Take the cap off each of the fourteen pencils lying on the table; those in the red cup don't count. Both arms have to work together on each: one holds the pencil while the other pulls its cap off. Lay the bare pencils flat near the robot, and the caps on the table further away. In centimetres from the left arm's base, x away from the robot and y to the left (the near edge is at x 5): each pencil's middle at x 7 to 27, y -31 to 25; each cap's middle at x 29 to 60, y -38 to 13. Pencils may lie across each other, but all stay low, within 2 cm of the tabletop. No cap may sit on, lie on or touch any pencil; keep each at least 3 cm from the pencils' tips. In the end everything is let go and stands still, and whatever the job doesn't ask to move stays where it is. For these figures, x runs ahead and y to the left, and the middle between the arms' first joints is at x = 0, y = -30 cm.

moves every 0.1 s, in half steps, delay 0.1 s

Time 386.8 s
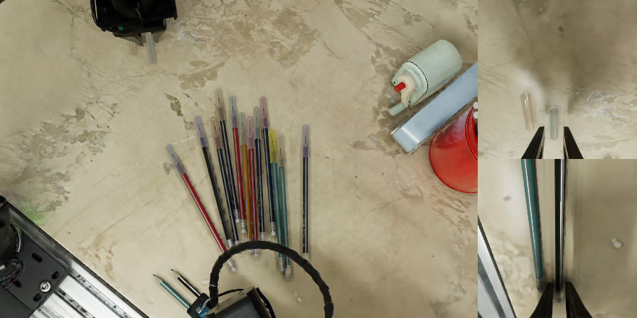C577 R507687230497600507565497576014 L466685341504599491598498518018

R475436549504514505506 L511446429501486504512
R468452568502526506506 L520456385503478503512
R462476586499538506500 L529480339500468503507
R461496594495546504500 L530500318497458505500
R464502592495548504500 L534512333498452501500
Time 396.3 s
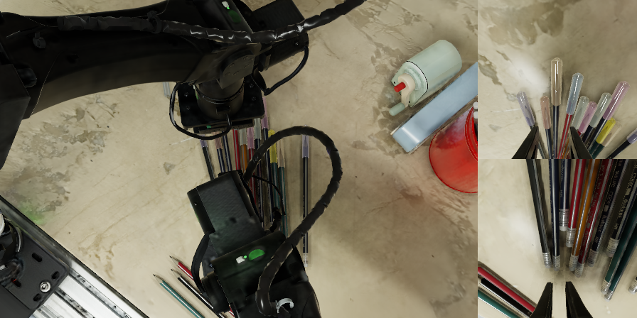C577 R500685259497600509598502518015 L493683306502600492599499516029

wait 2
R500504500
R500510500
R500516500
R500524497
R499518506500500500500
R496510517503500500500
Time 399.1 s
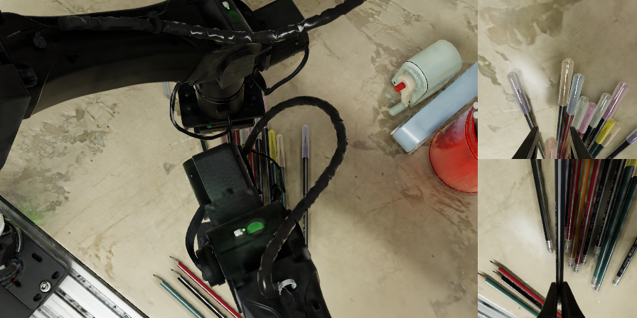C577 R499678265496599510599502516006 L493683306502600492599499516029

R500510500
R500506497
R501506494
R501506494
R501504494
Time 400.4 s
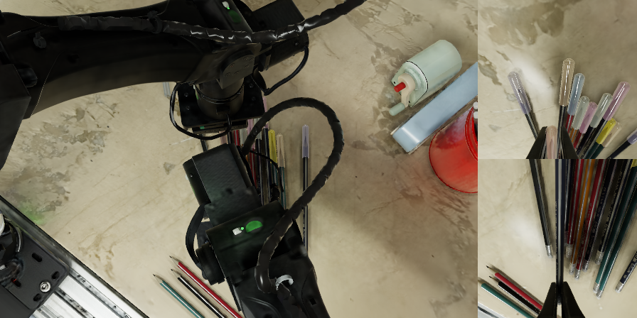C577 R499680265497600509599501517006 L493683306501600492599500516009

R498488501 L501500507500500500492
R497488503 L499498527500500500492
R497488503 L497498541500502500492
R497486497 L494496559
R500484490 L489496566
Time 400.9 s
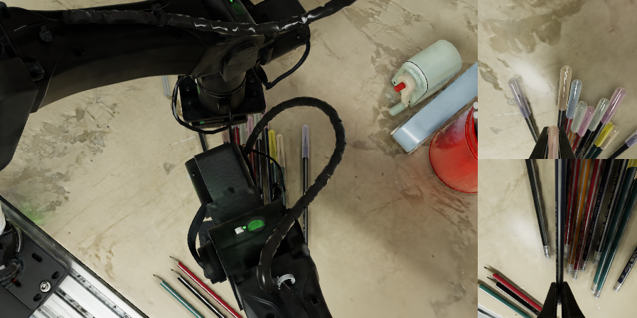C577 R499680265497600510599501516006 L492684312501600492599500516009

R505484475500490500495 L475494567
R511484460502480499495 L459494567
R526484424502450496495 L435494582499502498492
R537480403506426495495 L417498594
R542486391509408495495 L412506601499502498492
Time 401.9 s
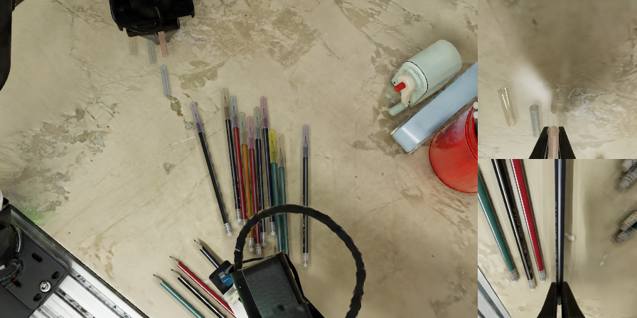C577 R512686236498600505569497573006 L470687341502599489598500520009

R491520515511486504514 L500520510504506499514
R493512511507492502509 L498518504504504499509
R495494504503496500507 L496498501500502500507
R497480500 L494478499
R494458505498504501500 L498450491
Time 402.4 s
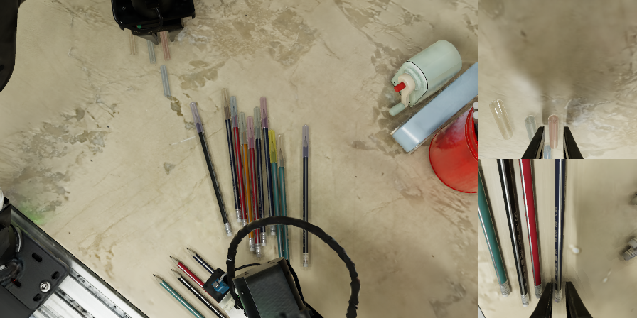C577 R511687238496599509565495576015 L471688342503599490598499518018

R488438517500508503500 L504426483
R466440553501528504505 L515432452503496500512
R451456576499546506505 L528440420504494499512
R435482600495564507500 L537458387504490499507
R430502607491576508500 L539478370500486500500
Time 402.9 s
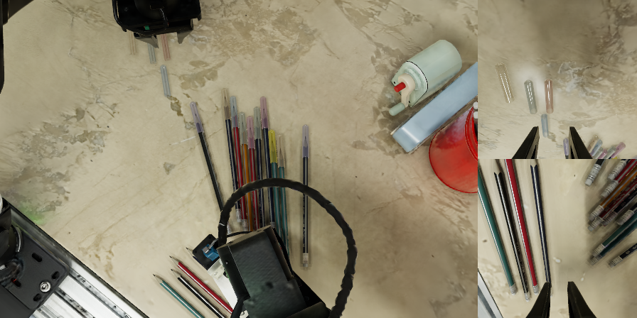C577 R504678251495599512575496566019 L475679332502600491599499516029

R434508603491578508500 L535492378500484500500
R439504596492576506500 L539498396503480497500
R459512564494558505500 L534506434506482495500
R478522536493542504500 L528514462506482492500
R498530507492526499500 L518520488506484492500
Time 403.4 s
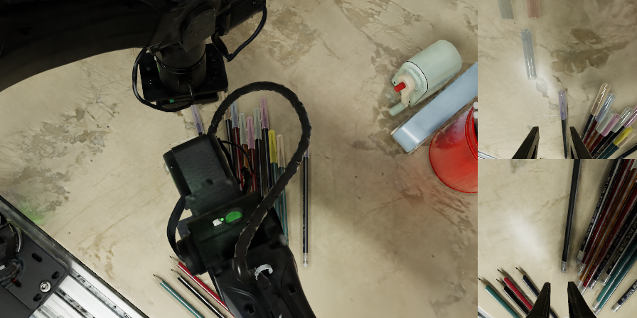C577 R494682270496599512595500532019 L482681311500599489598503520029

R503530503494516499500 L513522500505488493500
R504522505497510500500 L511516504505492493500
R504514507498508501500 L508514504503494495500
R501512504498506501500 L502512499
R500512503498506501500 L499512496
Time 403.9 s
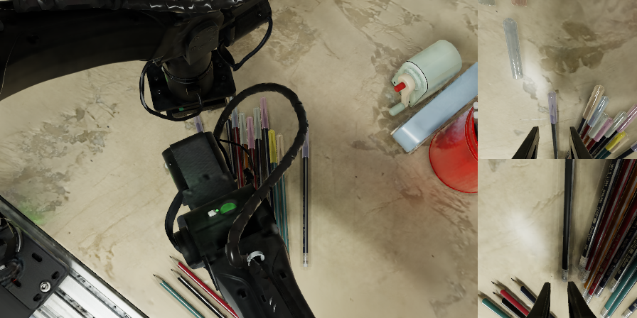C577 R494684269497600509596500529019 L484682312503600492597499524029

R498510504 L498510494
R498510504 L496510495
R500510503 L496510495
R500508503 L495510494
R500504503 L496508495
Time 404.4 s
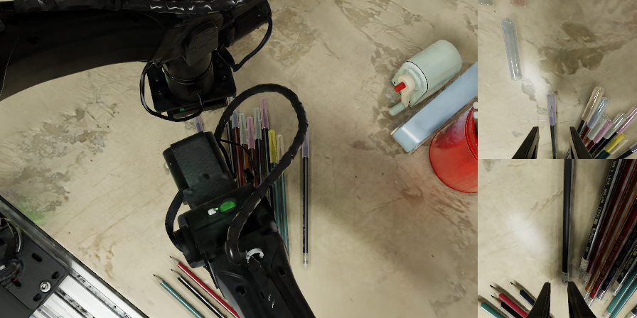C577 R494685270497600509596501528019 L484683311503600492597500525029

L500504497
hold
hold
hold
hold
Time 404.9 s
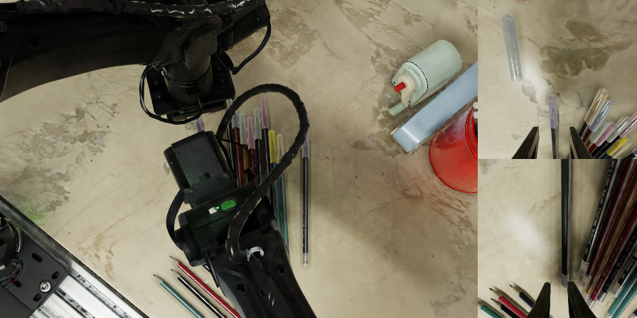C577 R494686270496600509596501527019 L484684311503600492597499525029

hold
R501504502
R504508502
R506516501
R508522501
R506526498
R505530493
R504526492
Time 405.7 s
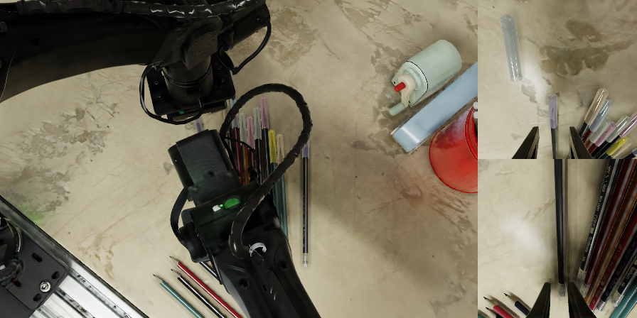C577 R494688271496599510597501526019 L484684311503600492597499525029

R504520492
R504518492499498498481
R504518492499498498481
R501498486497498500494
R503478485496498498495
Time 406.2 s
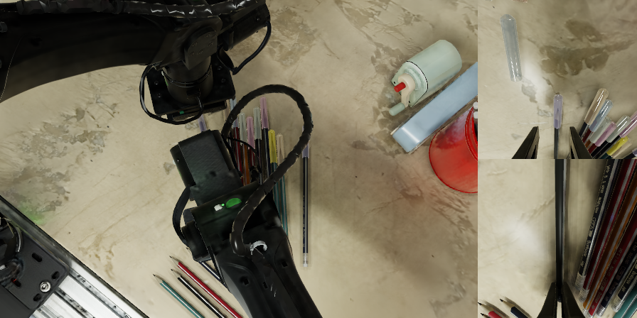C577 R495688272496599510597501525006 L484684311503600492597499525029

R502444480496498498495
R504412479499498498495
R503400482
R500398484
R498428491
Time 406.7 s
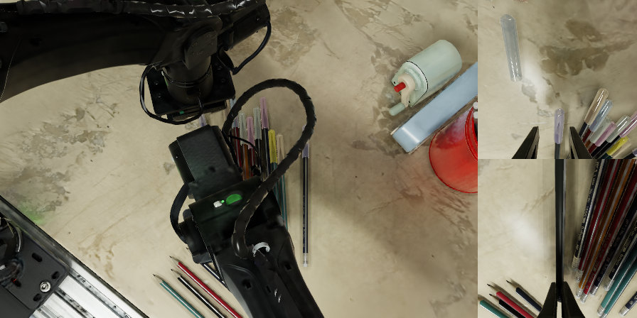C577 R495680270497600508597501525006 L484684311503600492597499525029

R499460493
R499494496
R498512504
R498512504
R498512501
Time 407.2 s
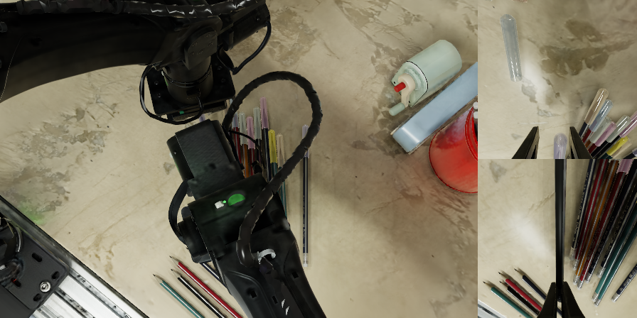C577 R495678271496599510597501525006 L484684311503600492597499525029

R502512496
R502510493
R502508493
R504508492
R502506493
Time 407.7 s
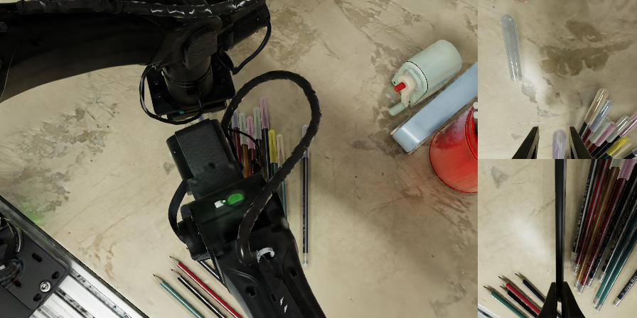C577 R495679271496599510597501525006 L484684311503600492597499525029

R502504493
hold
hold
hold
hold
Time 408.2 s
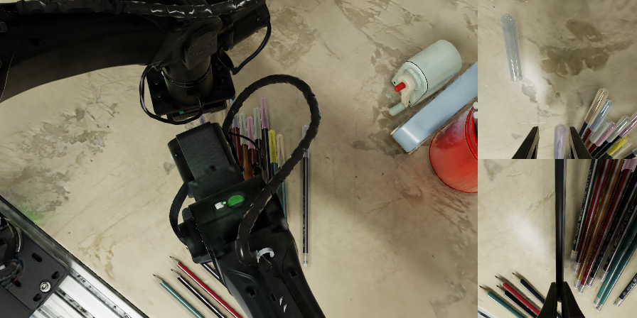C577 R495680270497600509597501525006 L484684311503600492597499525029

hold
R498492501 L500500500500500500471
R498488501 L500500500500500500471
R500488503 L497500503500500500488
R502488506 L497500505500500500492
R502488506 L492498525500500500492
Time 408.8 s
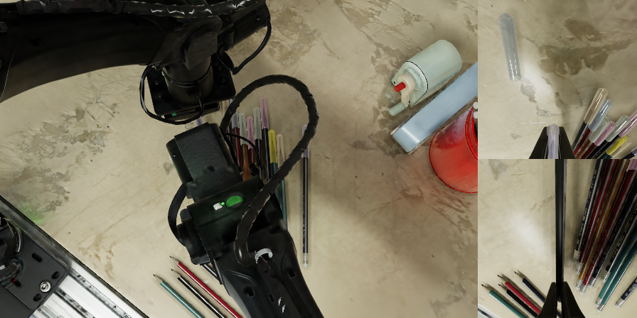C577 R495680270496600509596502526006 L484684311503600492597499525009

R502488506 L487496541498500501492
R503486500 L486496555
R506484492 L485494567
R495484484502494499495 L487498554498504501492
R481484477500486497495 L491498543498508501492
R441484463500462497495 L492500538498510501492
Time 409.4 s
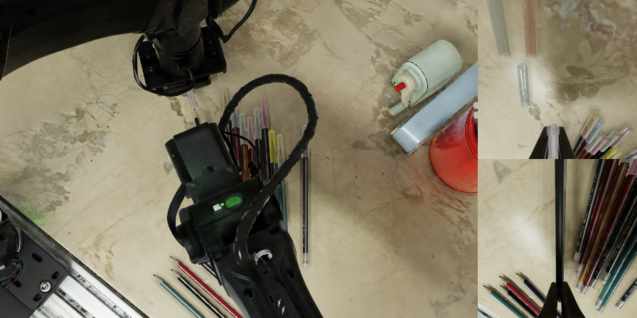C577 R494680270496599510596501528006 L480683320503600491597500526009

R405486454500442497495 L496500539500512500492
R372492447502422499495 L501506546503512497492
R363498452502416499495 L496514542502512499492
R388524468502430499495 L494528536500510500492
R417546475497444497495 L497538534500508500492
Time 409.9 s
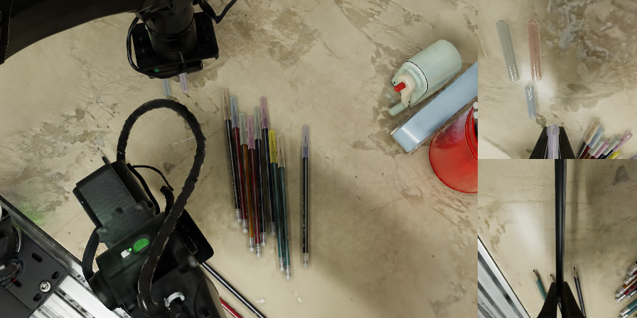C577 R469680260494599509573498569006 L477684326501600490598500520009

R459554487497466497495 L503540529502506499492
R477548501500482500495 L509542524503504497492
R489528509504492505514 L509534521505504496514
R495516509504496505509 L505528516503502497509
R499498506500498503507 L503504513502502499507
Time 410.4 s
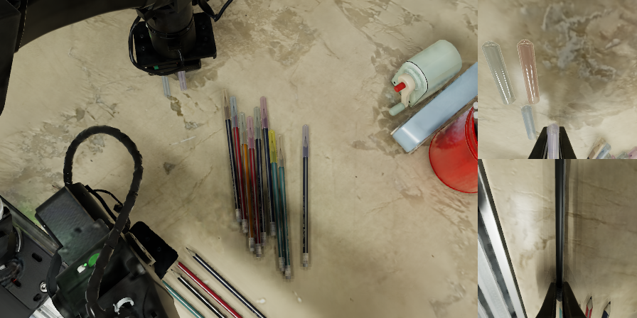C577 R466687259495600508565497576016 L478687327502600491598499517019

R498480504 L503484513
R505460503500502503500 L508456509
R511442504500506503500 L516430507
R544444503500520503505 L543436493503504497512
R571446504501536504505 L561450476503508497512
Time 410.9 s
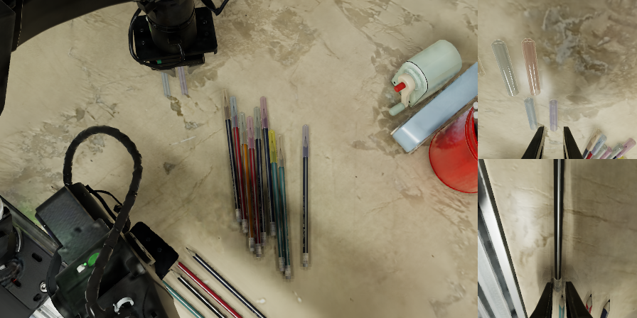C577 R469685258496600507567498574018 L481680327502600491599500515026

R610450505502554509500 L589472451502512499507
R632462503502568509500 L607484441500512500500
R644472506504576507500 L621496437500512500500
R643476510505582509500 L627510435498510501500
R635478511508580509500 L622514434498510504500
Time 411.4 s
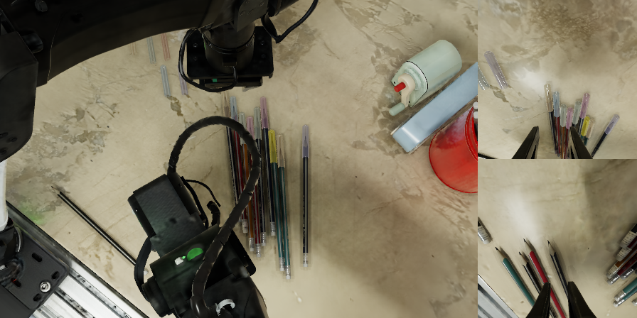C577 R495682257499600506590499544019 L501676315502600492600498502029

R633478510508578509500 L616512436498508504500
R611482510509568508500 L599512447498506504500
R596484510509560508500 L583514456498504504500
R562496509508542506500 L551526471
R534504511508526506500 L532536482498496507500
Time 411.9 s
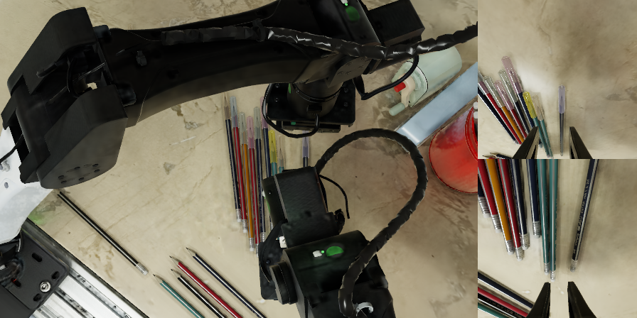C577 R520682258500600507600499502019 L522677303502600492600497492029

R513510513507514505500 L514544491498494507500
R505514512507508505500 L513544500500494503500
R502512512505506503500 L514536501
R502512506503506503500 L514532504
R503508503 L513530503
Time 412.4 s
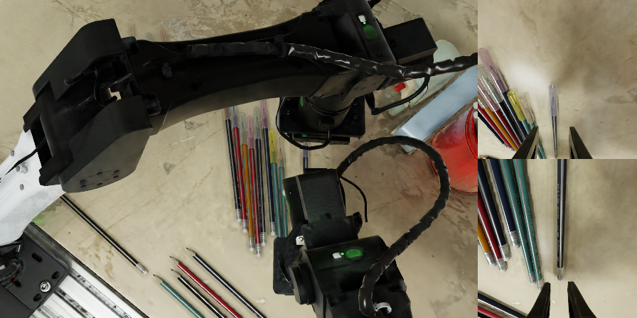C577 R521684259500600510600500499019 L523680301500600491600499494029

R503508500 L510528502
R502508499 L510528502
R502508499 L507528502
R503508497 L507526502
R503508497 L506524501
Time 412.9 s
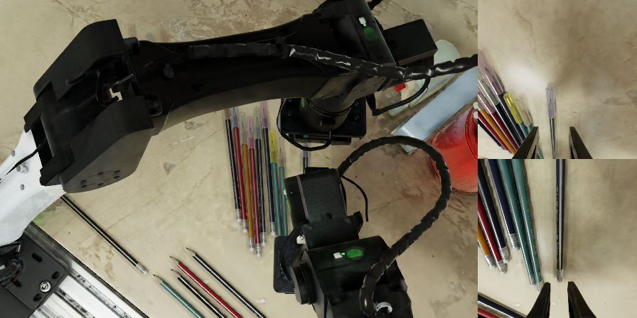C577 R521684259499600510600501497019 L524682301501600491600499495029

R500506497 L504518502
L503508500
hold
hold
hold
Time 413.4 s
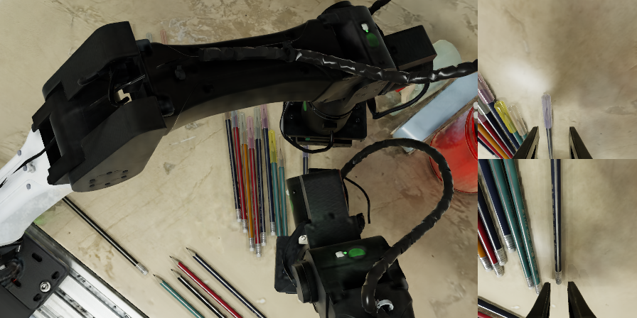C577 R521685259499600510600502496019 L524684301500600491600499495029

hold
R501504502
R503508503
R504516505
R504520505502498499500
R504522505
R504518505
R504514507
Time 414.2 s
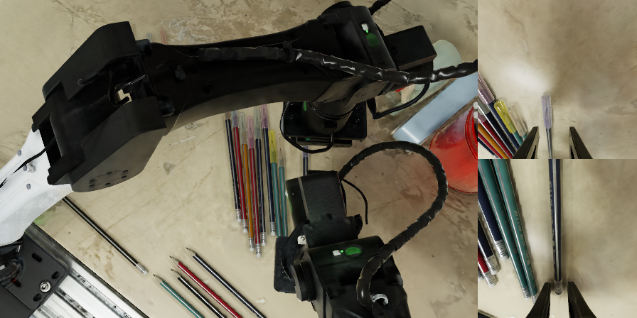C577 R521688259499600509600501496019 L524684301500600491600499495029

R504514507
R504514507503498500481
R504514507503498500481
R497494503501496502494
R497474500501496502495
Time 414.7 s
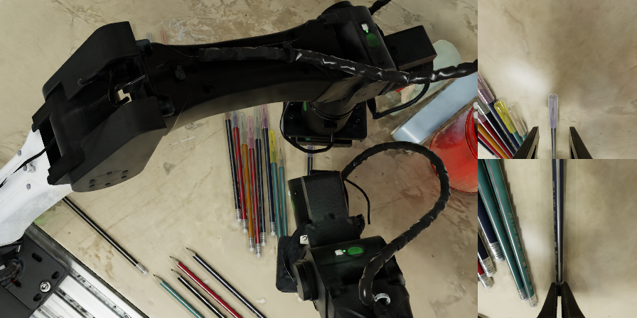C577 R522688259500600509600501495006 L524684301500600491600499495029

R496440495501496502495
R496408495503496500495
R496396495
R497396500507498502495
R497434500
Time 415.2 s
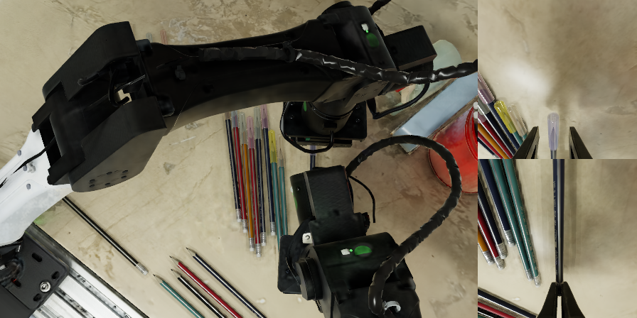C577 R522679259499600509600501495006 L524684301500600491600499495029

R499470498
R499500506
R501516514
R501516514
R500514510
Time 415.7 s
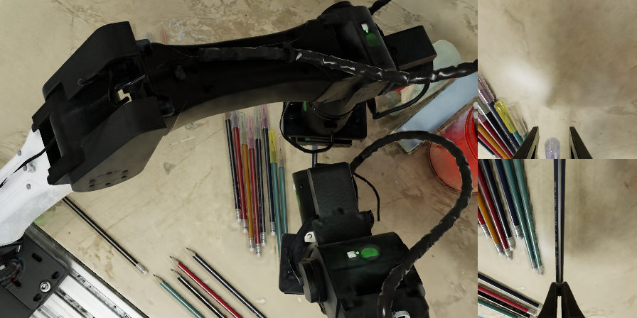C577 R522679259499600509600502495006 L524684301500600491600499495029

R498504507
R499496506
R499496506
R500496503
R500496503
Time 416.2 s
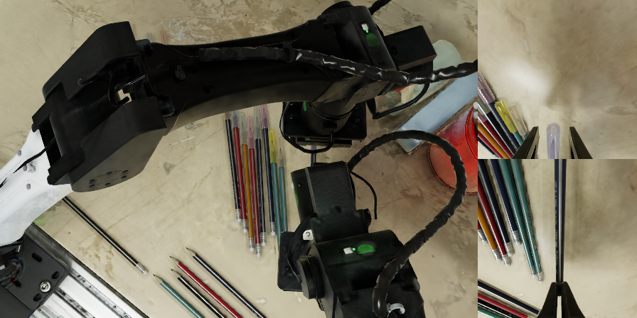C577 R522680260499600509600502495006 L524684301500600491600499495029

R500496503
R500496503
R500496503
R500496503
R500496503
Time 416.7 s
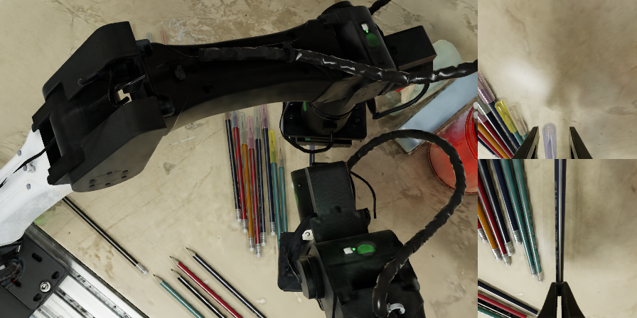C577 R522680260499600509600502497006 L524684301500600491600499495029

hold
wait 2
R500492503 L500500500500502500471
R500488503 L500500500500500500471
R500488503 L501500504500500500488
R499486506 L504500507499500498492
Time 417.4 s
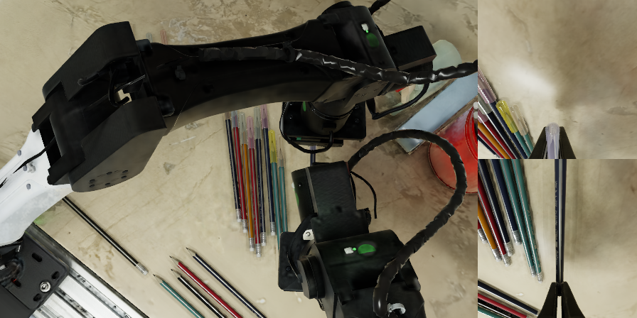C577 R522680260499600509600502496006 L524684301500600491600500495010

R499488506 L503498526499500498492
R499488506 L505496545500500500492
R499486498 L507496556
R499488486 L506500567
R486490480499492498495 L479498566497498500492
R474490480499488498495 L457492558496496501492
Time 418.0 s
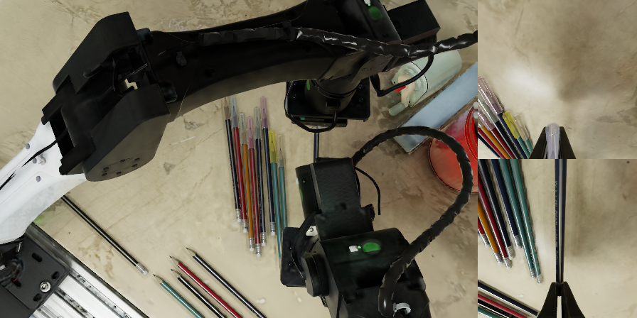C577 R522678261498599511600502497006 L524682312501600493600499496009

R436492485499470498495 L422494559494492502492
R406492492500454497495 L398488565497490500492
R371492500502436496495 L381476582501486494492
R349498508501424494495 L381470598504484486492
R341508508499418493495 L383478603507484486492
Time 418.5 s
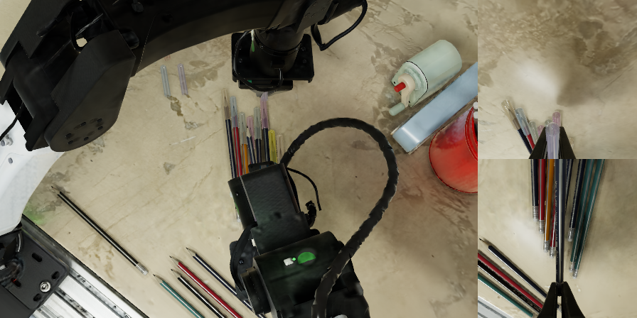C577 R501676261495599512596502527006 L501682323496599488600505506009

R343514504498416491495 L381488600505486488492
R361520500497422490495 L394502589507490489492
R376526500497428490495 L404510579505492491492
R417542496497446490495 L437522559506496492492
R450556492495462491495 L461530544508500491492
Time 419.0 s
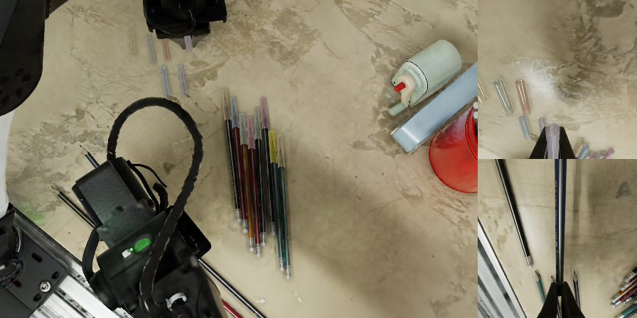C577 R470679264491599511571498570006 L477684340499599487598503519009

R484560493495478491495 L489534527508504491492
R494556499498488494495 L501536517506504492492
R497540503500494497514 L508524516508502494514
R498530501502498499509 L510516515506502495509
R502514496500498497507 L506494511505502496507
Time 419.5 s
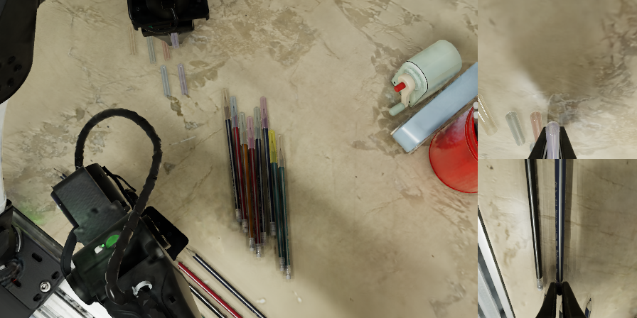C577 R468685263492599509565498576015 L475688342501599490598501518019

R505498493 L503474510
R514478491496506495500 L509448498
R522458492497512497500 L517422489
R559456490497538500500 L547424454503506495512
R595458487500562503500 L572438418503510495512
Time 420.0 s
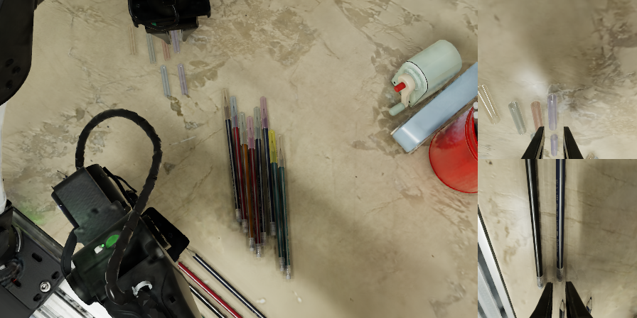C577 R470684262494600507567499575015 L477682340501600490599501516023

R634466481499588506500 L596462377502512496507
R651476482499602506500 L606484354499510498500
R638488488502602506500 L597498359497506500500
R620496492504596507500 L588502377499502498500
R580508499505572506500 L561510419499494498500
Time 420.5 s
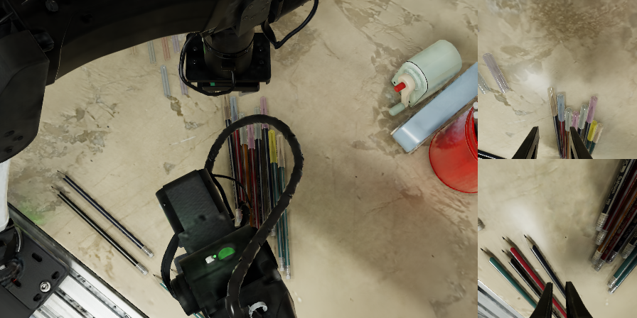C577 R501681257497600507598501521015 L499678309499600491600501498029

R548514505505550503500 L543520455499490496500
R518520509505528503500 L525528487499488496500
R506522511504516502500 L519538498497490497500
R505520506503510500500 L512538498497492500500
R504520505503506500500 L509536498497494500500
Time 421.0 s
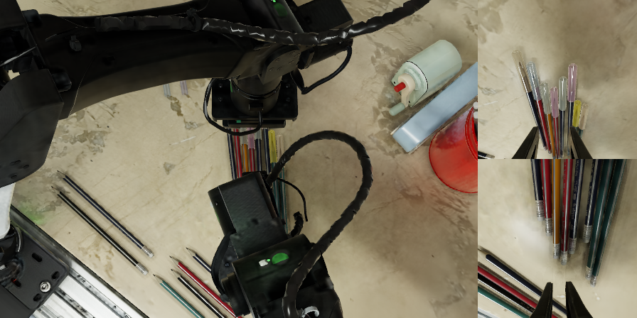C577 R504683259496599510600503508015 L503680306500600492600500502029

R507520499 L507528499
R506518495499506498500 L506522498
R506516495496504498500 L507518499
R505514493496504498500 L506518498
R505514493496504498500 L505518496
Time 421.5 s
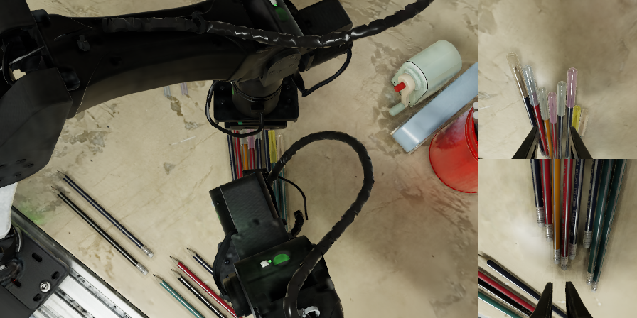C577 R504683259496599511600503508015 L503682306501600493600499503029

R505514493496504498500 L503516497
R505512493 L502512496
R503508495 L502506499
R502504499
hold
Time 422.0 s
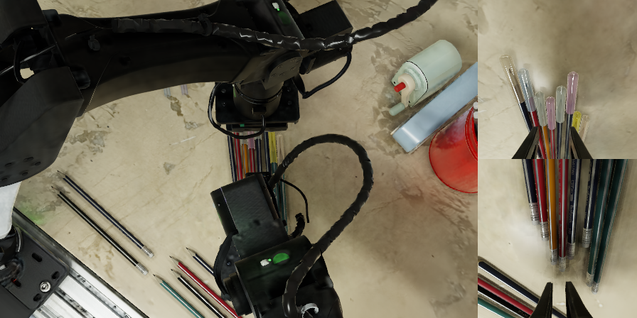C577 R505685258497600509600503506015 L504683306501600492600499504029

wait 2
R503504500
R503508500
R503516500500502500500
R504520499
R499514511503502500500
R496504524
